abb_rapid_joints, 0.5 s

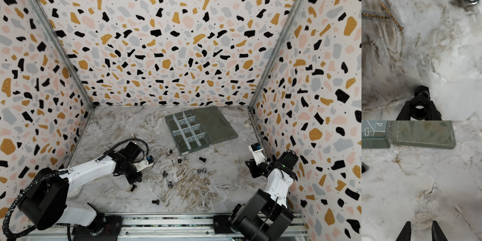R joints -45 66 38 -38 -40 -56, 246 -397 123, 68 24 -69, 33 -94 0, 25. L joints -31 82 42 -39 6 24, 210 155 45, 11 -20 -97, -83 -56 2, 20. Camera -131 -47 883, 65 -2 -76, -1 -100 1
T_ROB_R: MoveAbsJ [-45.1,65.8,38.1,-38.1,-40.3,-55.8], vmax, fine, tool0;
T_ROB_R: g_MoveTo 24.7;
T_ROB_L: MoveAbsJ [-31.3,81.7,42.5,-39.4,6.3,23.7], vmax, fine, tool0;
T_ROB_L: g_MoveTo 19.9;

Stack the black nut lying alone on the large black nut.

T_ROB_L: MoveAbsJ [-32.2,78.5,39.2,-37.2,5.3,22.4], vmax, fine, tool0;
T_ROB_L: g_MoveTo 0.0;
